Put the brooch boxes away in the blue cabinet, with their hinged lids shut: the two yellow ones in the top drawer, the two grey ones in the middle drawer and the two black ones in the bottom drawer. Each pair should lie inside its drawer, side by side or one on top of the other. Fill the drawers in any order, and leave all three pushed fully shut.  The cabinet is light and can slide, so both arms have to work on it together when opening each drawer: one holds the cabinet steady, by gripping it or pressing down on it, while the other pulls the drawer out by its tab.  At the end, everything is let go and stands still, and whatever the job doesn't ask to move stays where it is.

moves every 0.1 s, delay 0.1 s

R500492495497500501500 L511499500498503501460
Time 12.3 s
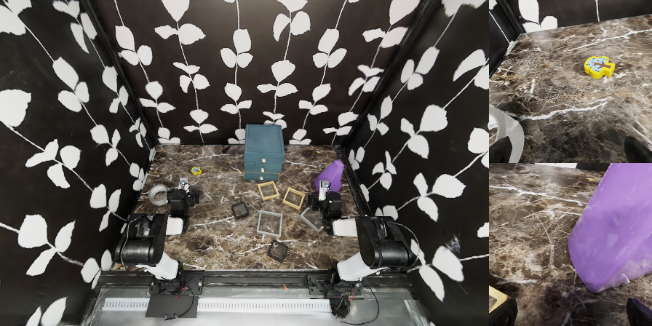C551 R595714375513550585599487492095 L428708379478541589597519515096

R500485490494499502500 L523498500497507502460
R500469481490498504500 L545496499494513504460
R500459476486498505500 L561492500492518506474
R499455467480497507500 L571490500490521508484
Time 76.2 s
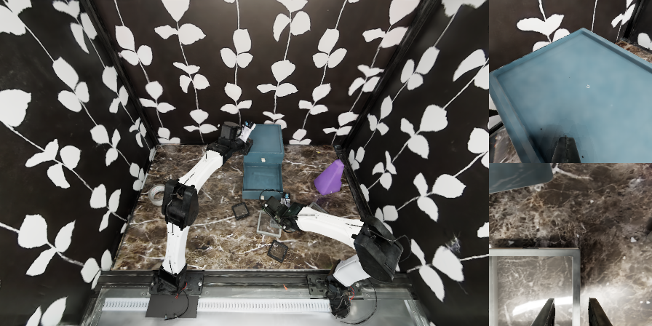C551 R543714341508592538598500479030 L510667421559546566575500433000

R505515489493499499500 L495527493491499504500
R506515490494500498500 L495527493490499504500
R507515490494500498500 L495527493490499504500
R506512491494499498500 L495527493491499504500
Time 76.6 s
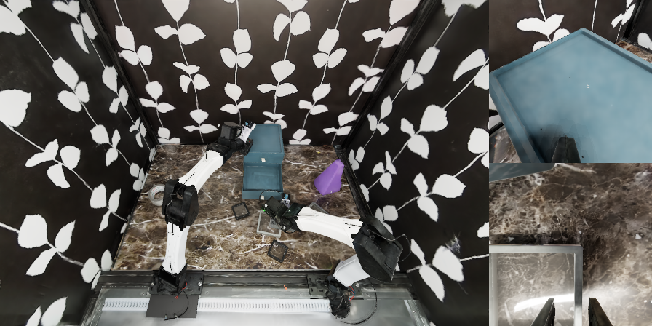C551 R543715340507593537598500480030 L510667421559546566575500433000

R504508494496500499500 L496527493491499504500
R502504497 L496527493490499504500
R503502498 L495527493490499504500
R503501499 L495527493491499504500
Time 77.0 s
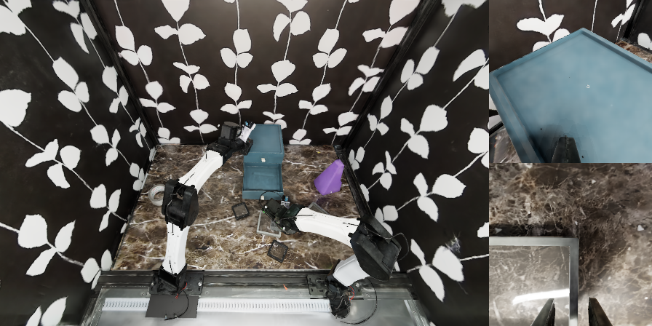C551 R543718338508594533598499480030 L510667421559546566575500433000

L495527493491499504500
L496527493490499504500
L495527493490499504500
L495527493490499504500
R500506501 L495527493491499504500
R500512502 L496527493491499504500
R500517502 L496527493490499504500
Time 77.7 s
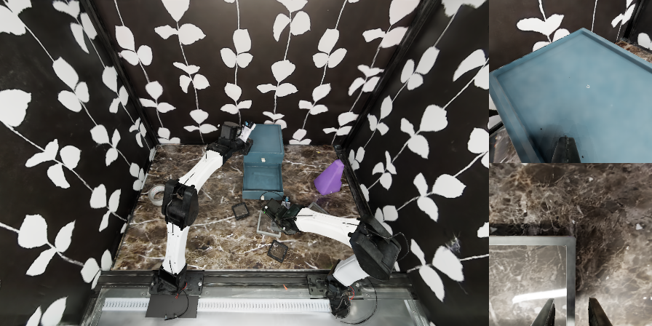C551 R544719337508594532598498480030 L510667421559546566575500433000

R498518503 L495527493490499504500
R496514503500500501500 L495527493491499504500
R496512502498500501500 L495527493491499504500
R497514500496499500500 L496527493490499504500
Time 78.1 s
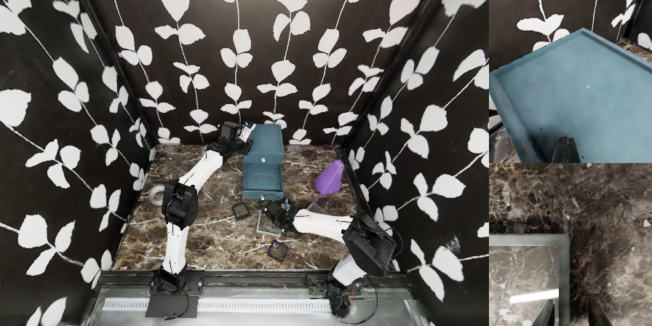C551 R545723337510595531598497479030 L510667421559546566575500433000

R498517499495499499500 L495527493490499504500
R499518497494499499470 L495527493491499504500
R500518495494499499470 L495527493491499504500
R505518493494499497488 L496527493490499504500
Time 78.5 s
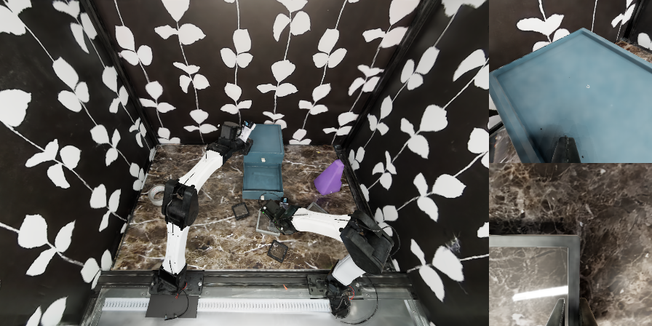C551 R543723339507594532598500479011 L510667421559546566575500433000

R506517489492499497493 L496527493490499504500
R505506492497499498493 L496527493490499504500
R504496495501500499493 L495527493491499504500
R504481495 L495527493491499504500
R504467495 L495527493490499504500
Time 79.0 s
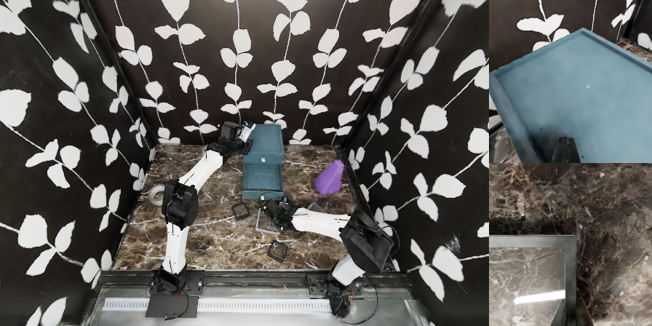C551 R543723339508594532598499479008 L510667421559546566575500433000

R503462498 L495527493490499504500
R498461502 L495527493491499504500
R497473503 L496527493491499504500
R499484502 L496527493490499504500
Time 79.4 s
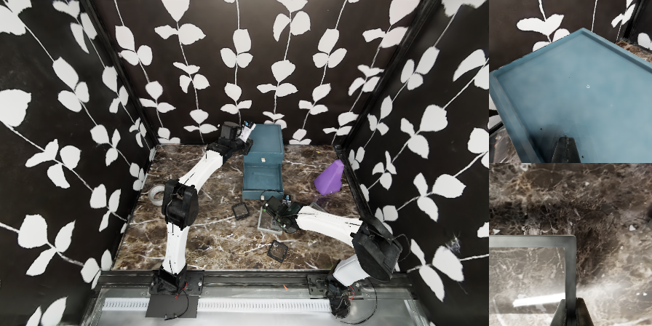C551 R544715338508595531598498479008 L510667421559546566575500433000

R499489501 L495527493490499504500
R497489503503500501493 L495527493491499504500
R495489505504500502493 L495527493491499504500
R494489505504500502493 L496527493490499504500
